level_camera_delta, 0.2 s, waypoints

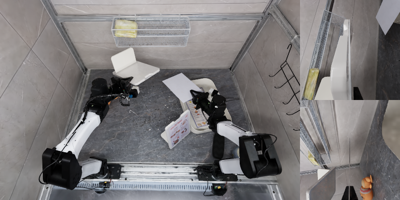R 224 730 499, -47 17 87, 3 98 -17, 0. L -107 610 494, 66 15 73, 16 93 -33, 14. Camera 932, -2 85 52, 100 2 0

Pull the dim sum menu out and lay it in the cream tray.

R507514532503512498499 L504506501486505492486
